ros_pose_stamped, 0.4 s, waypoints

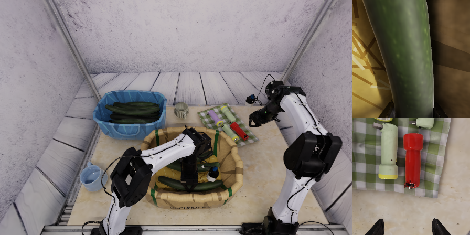R 437 -345 175, 23 11 -97, 42 -91 -1, 48. L 165 4 103, -40 -2 -92, -91 9 40, 35. Camera -70 61 803, 66 -1 -75, -3 -100 -1
right_pose: {position: {x: 0.4372, y: -0.3455, z: 0.1751}, orientation: {x: -0.968, y: -0.215, z: -0.123, w: 0.031}}
right_gripper: {position: 0.0482}
left_pose: {position: {x: 0.1646, y: 0.0039, z: 0.1026}, orientation: {x: 0.660, y: -0.723, z: -0.131, w: 0.156}}
left_gripper: {position: 0.0346}

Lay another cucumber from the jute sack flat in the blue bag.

right_pose: {position: {x: 0.4376, y: -0.3446, z: 0.1753}, orientation: {x: -0.969, y: -0.214, z: -0.123, w: 0.030}}
right_gripper: {position: 0.0479}
left_pose: {position: {x: 0.1629, y: 0.0031, z: 0.2172}, orientation: {x: 0.640, y: -0.744, z: 0.033, w: 0.191}}
left_gripper: {position: 0.0281}
